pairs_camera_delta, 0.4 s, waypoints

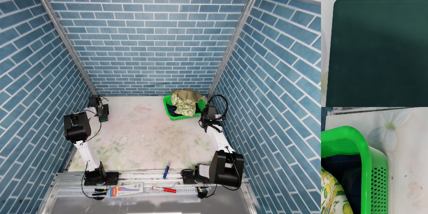R 335 71 867, 32 -10 94, 16 99 5, 55. L -499 46 1044, -15 10 98, 97 -17 17, 68. Camera 879, 1 -65 -76

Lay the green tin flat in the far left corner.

R: position x=+0 y=+0 z=+0 grip=-1 | L: position x=-44 y=-67 z=+38 rotation rx=+3.4 ry=+6.6 rz=+7.7 grip=-41
